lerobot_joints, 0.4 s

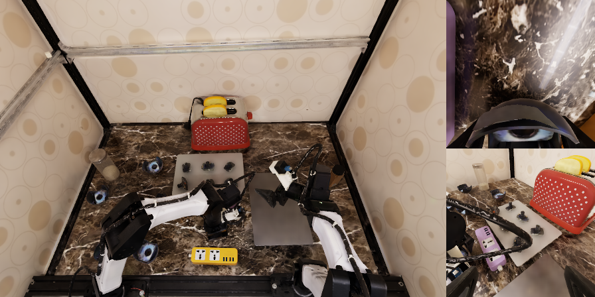R joints -9 61 31 -6 -56 -30, 294 -213 186, 59 74 -31, 78 -62 0, 93. L joints -61 120 85 -56 0 16, 200 -24 20, -1 1 -100, -97 -25 0, 79. Camera -110 -72 903, 61 0 -79, -4 -100 -3
{"right_j1.pos": -8.9, "right_j2.pos": 61.0, "right_j3.pos": 31.4, "right_j4.pos": -5.5, "right_j5.pos": -56.3, "right_j6.pos": -30.2, "right_grip.pos": 100, "left_j1.pos": -61.1, "left_j2.pos": 119.7, "left_j3.pos": 85.4, "left_j4.pos": -55.8, "left_j5.pos": 0.1, "left_j6.pos": 16.4, "left_grip.pos": 86}

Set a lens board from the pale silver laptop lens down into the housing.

{"right_j1.pos": -8.9, "right_j2.pos": 61.0, "right_j3.pos": 31.4, "right_j4.pos": -5.5, "right_j5.pos": -56.3, "right_j6.pos": -30.2, "right_grip.pos": 100, "left_j1.pos": -60.4, "left_j2.pos": 116.3, "left_j3.pos": 87.2, "left_j4.pos": -59.8, "left_j5.pos": 0.2, "left_j6.pos": 16.0, "left_grip.pos": 100}
